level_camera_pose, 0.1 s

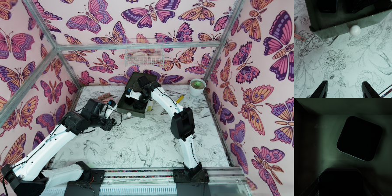R -82 720 525, -49 86 13, 27 1 96, 57. L -214 653 366, 31 83 47, 83 0 -56, 50. Camera 895, -2 78 63, 100 2 0
R479680381451586513527501596057 L447663342531583547583500444050

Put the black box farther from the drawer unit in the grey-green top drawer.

R480680381452587513528501596067 L447663341531583547583500444050
